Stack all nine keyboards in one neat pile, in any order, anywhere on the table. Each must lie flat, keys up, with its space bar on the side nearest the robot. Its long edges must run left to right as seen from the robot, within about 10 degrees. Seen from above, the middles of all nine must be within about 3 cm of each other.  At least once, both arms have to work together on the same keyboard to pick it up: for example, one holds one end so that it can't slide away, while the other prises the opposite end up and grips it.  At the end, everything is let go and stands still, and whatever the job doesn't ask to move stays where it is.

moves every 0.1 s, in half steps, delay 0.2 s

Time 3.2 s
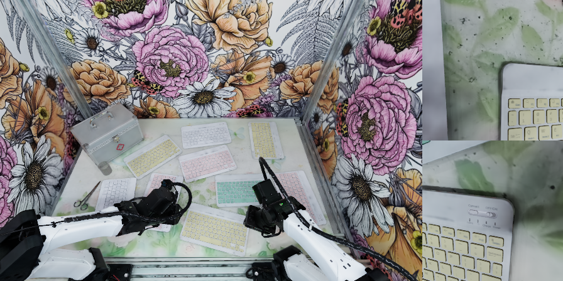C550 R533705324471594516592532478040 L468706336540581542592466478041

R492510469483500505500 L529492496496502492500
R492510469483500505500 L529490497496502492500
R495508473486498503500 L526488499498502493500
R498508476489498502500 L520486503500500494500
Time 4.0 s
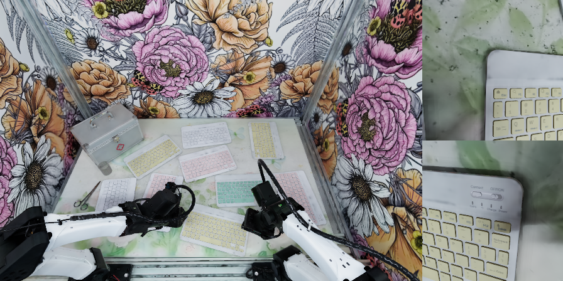C550 R531706321468594511591534477040 L471708334543582538590464478041

R501504485494500500500 L511488506
R501502490 L506494502
R500502494
hold
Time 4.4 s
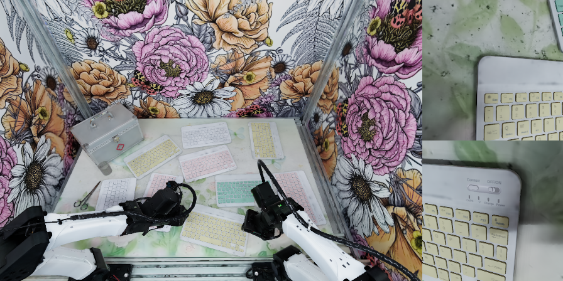C550 R531707319468594508591533476040 L473706335544581539590462478041

hold
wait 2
R499514497 L505516498
R497526497 L508528494
R496532499 L509538493
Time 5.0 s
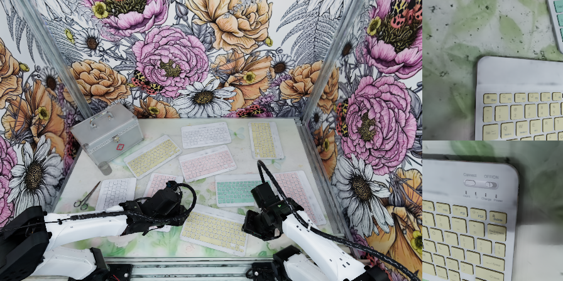C550 R531707318468594507591533476040 L473706334544581539590462478041

R494520506 L500534494
R493514514508502503500 L492532497
R492514516508502503500 L492528499
R495516515506502502500 L491530501
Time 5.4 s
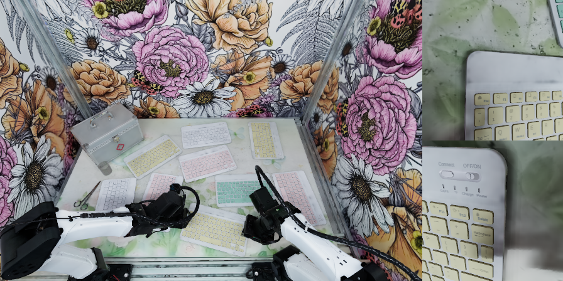C550 R531712316468595506592532476040 L476710333546580538589461477041

R495516515 L490532499
R493514514506500502500 L487532500
R493514514506500502500 L488530498
R493510513508500503500 L487526500
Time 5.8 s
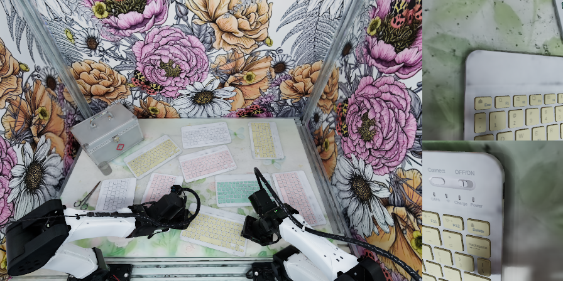C550 R531715317468595505591532475040 L476713333546580538589460477041

R495504513508500503500 L485520499
R495502513506500500500 L485516499
R497502509 L484514498
R499502508 L482516498500498506500
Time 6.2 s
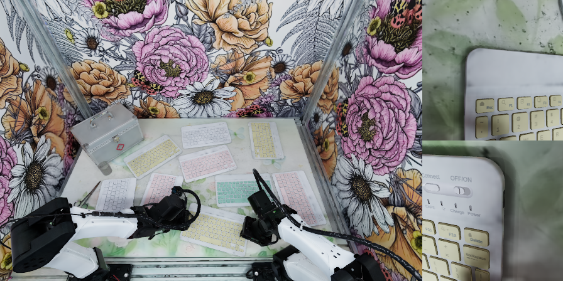C550 R530716317468595506591533476040 L477714334546580538588460477041

R501500509 L482516498500498506500
R501502509 L484514496
R502502507 L490510499
R502500505 L494504500
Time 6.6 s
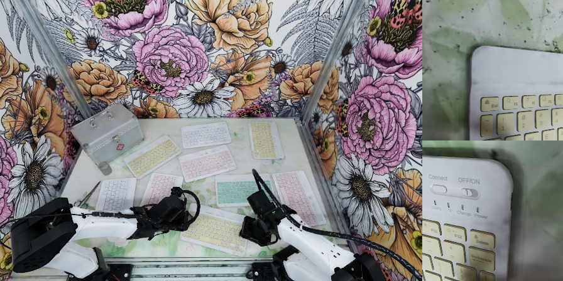C550 R530716317467594507591533476040 L475716333545580539589461477041

L496504501
L496504499
L496504499
L497504497
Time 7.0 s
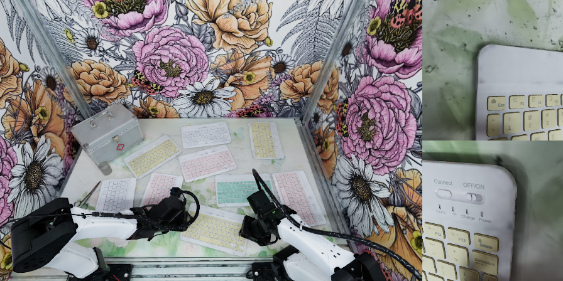C550 R530716318467594508591534477040 L475716333545580539589461477041

L496504499
L497504497
L497504497
L499504497
L496504499
L496504499
R500504500 L503498497
R500506500 L508494494
R502506501 L512494496
R502506501 L516494497
R502506501 L520494497
R502506501 L522494497
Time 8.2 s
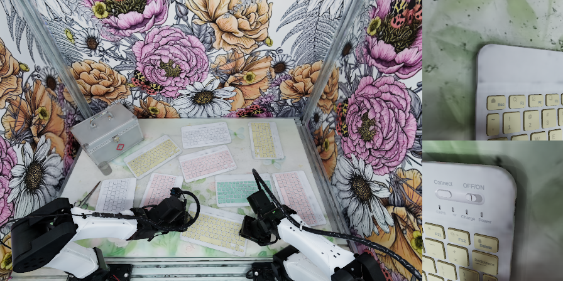C550 R530716318467594508591534477040 L476716333544581540590463477041

R502506501 L524494498
R500506500 L524494498
R501506498 L524494498
R501506498 L525494496
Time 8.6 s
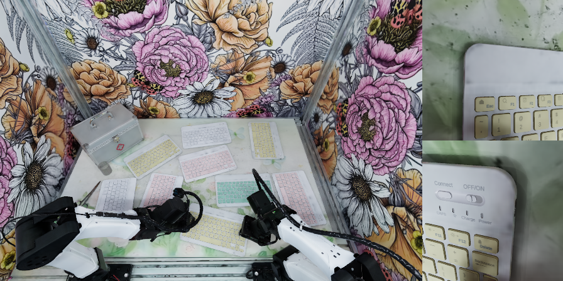C550 R530716318467594508591534477040 L478716333543581540590463476041

R501506498 L525494496
R501508498 L527496495
R501508496 L525494494496502494500
R501508496 L525494494495502490500
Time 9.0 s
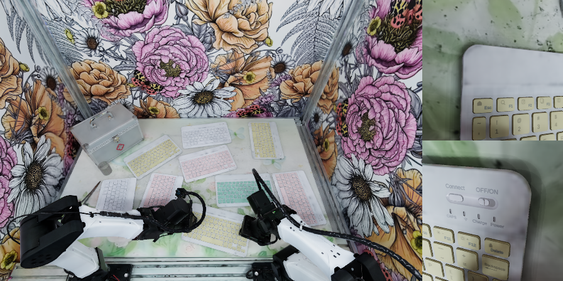C550 R530716318467594508591534476040 L480716333542581541590464477041

R499508497 L528492493495506485500
R496508499499500502500 L529492491493506483500
R490504505502498505500 L529490491494508481500
R484502509504496508500 L529488491494508481500
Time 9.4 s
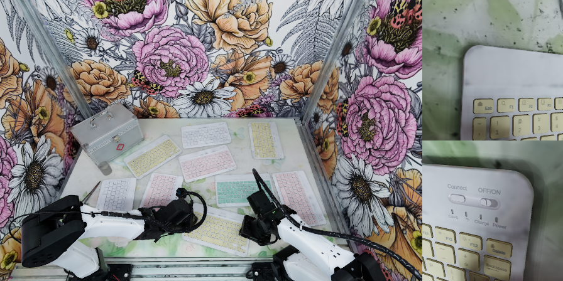C550 R530716318467594508591534476040 L480716333542580542591464477041

R479492512507496511500 L531480490494510481500
R473484516508496513500 L534470489494510481500
R467470520509494516500 L540456489495510479500
R462458523512494519500 L548440490496512475500
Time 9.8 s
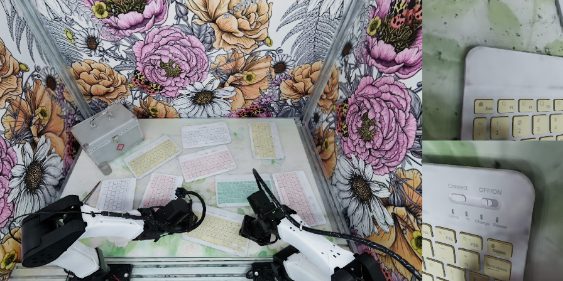C550 R530716318467594508591534476040 L480716334543579543590463477041

R464440519510488519500 L546422489496510475500
R462424510508484518500 L546402491496508475500
R482422508510474520500 L565392496499498472500
R501432504510464520500 L586394497501492468500
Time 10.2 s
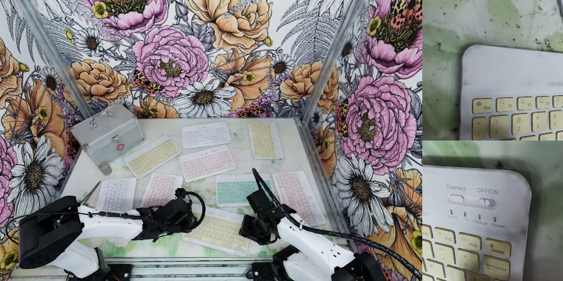C550 R529714319468594508591533477040 L479714332543581539590463478041

R524446504508462520500 L609402492501486467500
R532452501507456522500 L618412491501480467500
R533460501507456522500 L620430490501478468500
R533468503508456524500 L619440489500476470500
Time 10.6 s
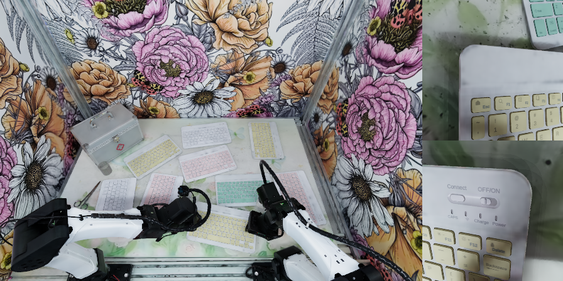C550 R538709320469595506593531483040 L487706330543580542590460483041

R533476503508456524500 L617448489500474470500
R533482503508458526500 L616452491499472472500
R531482507508462526500 L622450491500474470500
R533480508508468526500 L627448490501476468500
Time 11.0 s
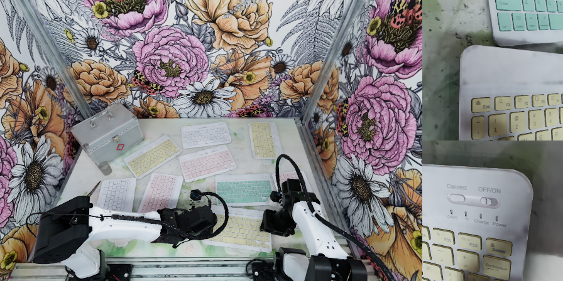C550 R551710320469595500595531491040 L499707326539580545591460492041

R520476509508474524500 L613444492503480467500
R495492502505484523500 L589468494503490469500
R472512494498494523500 L565492498503498473500
R472516494500500519500 L544500503503500480500
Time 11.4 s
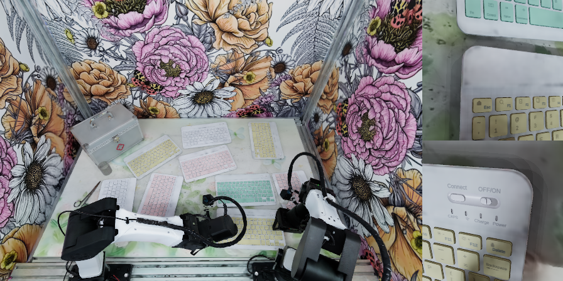C550 R561711322468595498595532499040 L509709324534580549592460500041

R480514497500500513500 L530498506503498486500
R483504500502500511500 L528486506503498486500
R485502505505500510500 L525482507503498486500
R487502502503500510500 L520486505503498491500
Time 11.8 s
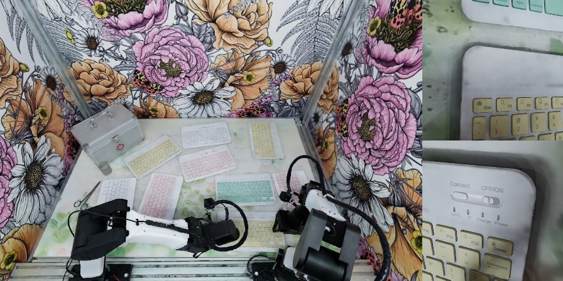C550 R561715322467594497594533500040 L509714324533581549592462501041

R485500499501500509500 L513492505503498492500
R487498500502500507500 L507496505501498496500
R491500501 L499502504502498501500
R504498501502500505500 L488498504
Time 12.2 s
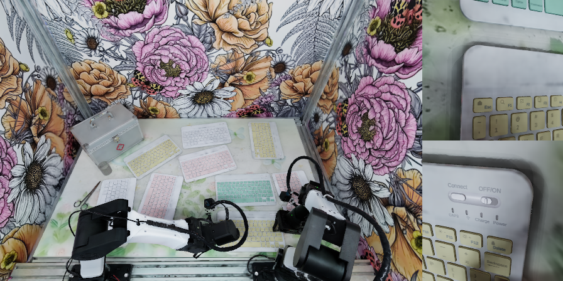C550 R561716323468595498595532500040 L509714324533581549592462501041

R512494502 L478496503
R521462501 L471462503
R520428503502496505500 L471424503
R511430506504494506500 L480426503
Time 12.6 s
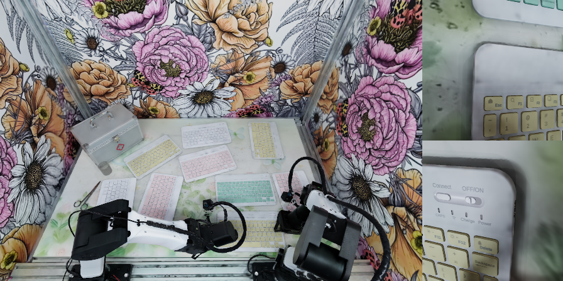C550 R564716322469595498595531498040 L506716324532581549593463501041

R494452498502494507500 L494434506
R480476484496494511500 L500460506
R479482486496496511500 L502472507
R483484494500498511500 L506470508
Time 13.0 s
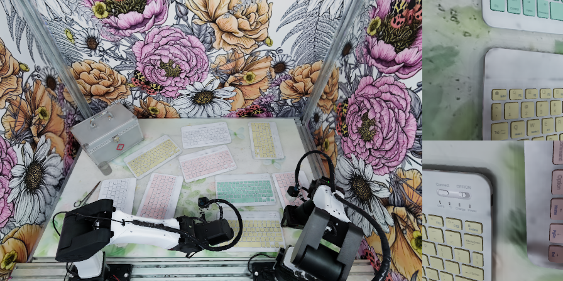C550 R568710324470596499596530500040 L503710323531582549593464501041

R484484496501498509500 L507470509
R487484502503500510500 L510470508
R490486505504500508500 L513470507502500494500
R494490506504500506500 L511478504
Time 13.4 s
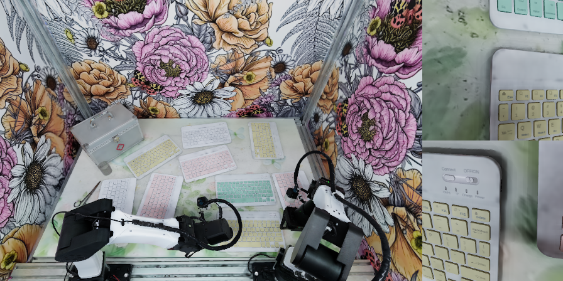C550 R566709322468595496595532500040 L502709324531582549593464501041

R496496505 L506490502
hold
L498504499
hold
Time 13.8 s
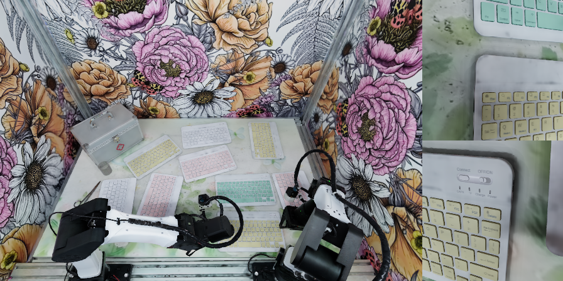C550 R565707323466594498594534501040 L504706324533581549593462501041

hold
hold
R488496528504500499500 L486500521497498501500
R476492555506498500500 L474496542494496500500
R465490579508496501500 L465494557492496499500
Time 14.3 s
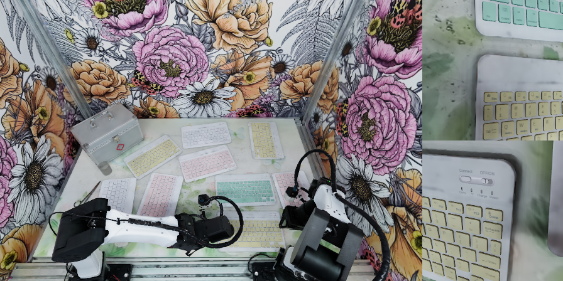C550 R565707323466594498594534501040 L504706325532581549593463501041

R462494588508500501500 L461492554489498500500
R462496588508504503500 L463498544487502502500
R473500565506506502500 L474508520487506502500
R474500567506506502500 L475508521487506502500
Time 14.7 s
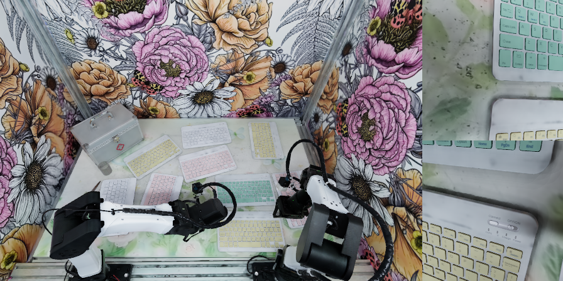C550 R559705335466594500594534509040 L497703337530581550592462508041

R470500572506504502500 L473506527485506501500
R461498586508502501500 L465506538485502501500
R471500568508504501500 L475504527487502500500
R471502568508504501500 L482498526489504496500
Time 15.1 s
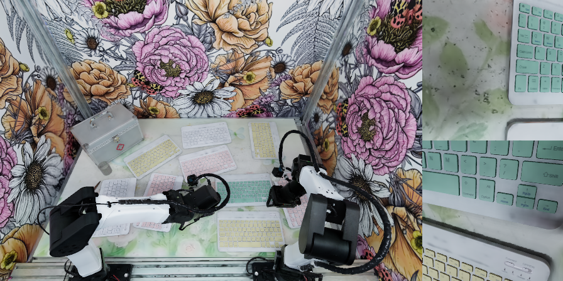C550 R555704346465594503593535511040 L492704344527584546593464512041

R470502572506504502500 L485494531489506496500
R461502586508500503500 L481490542487504493500
R469504568506502502500 L487490536491504495500
R469504568508502501500 L489494532489504494500
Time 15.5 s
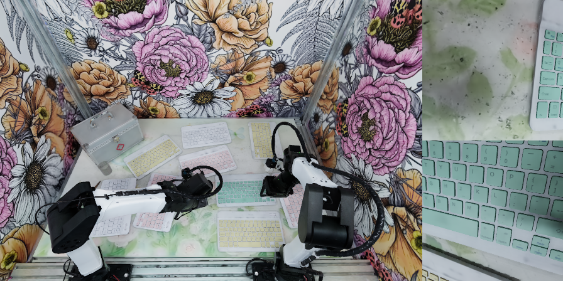C550 R550703356464593505593535513040 L486704351526587543592465515041

R466504571508502501500 L489498532489506496500
R458504587508500501500 L483500541486504497500
R469506570508500501500 L486506533488504498500
R469508570508500503500 L487516531485504499500
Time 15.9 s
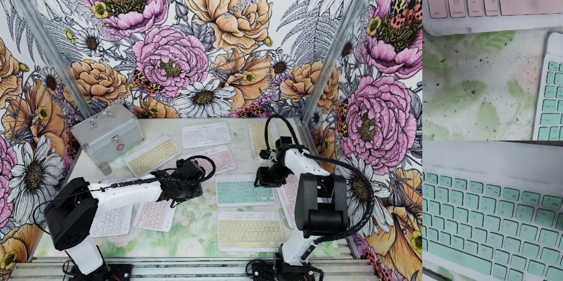C550 R545703366464593508592535516040 L482701359527587542591463518041

R466508571508500503500 L483528530483506500500
R456508586508498503500 L478526543483504500500
R465508568508500501500 L484524533485504499500
R466510566508500501500 L487522529485504499500
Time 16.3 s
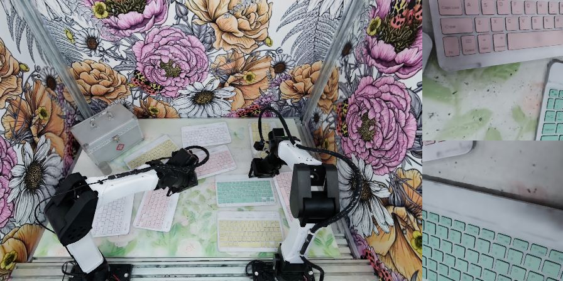C550 R541702377463592511592535519040 L477700367526588539591464521041

R464512570506500502500 L487524531484504498500
R458514587508498501500 L480526544484504498500
R464516566506500502500 L484526533485502499500
R463516561506500502500 L485528531485504499500
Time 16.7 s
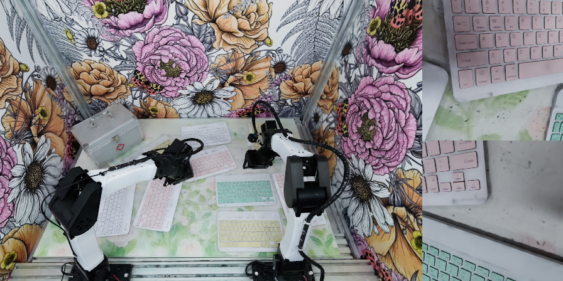C550 R536702388462591514591534523040 L472700375526589536590464524041

R463516567506500502500 L487530531484504498500
R456518586508498501500 L482530545482504498500
R464520559 L485530531484502498500
R463526555504498501500 L484534528484502498500
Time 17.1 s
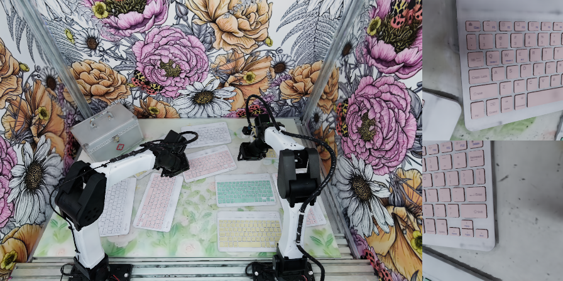C550 R531702399461590518590534526040 L468701383525591534590465527041

R464528559504498501500 L486536527484504498500
R461528573506498502500 L487538536484504496500
R467528550 L489536524486502497500
R476542519 L499550504486504497500
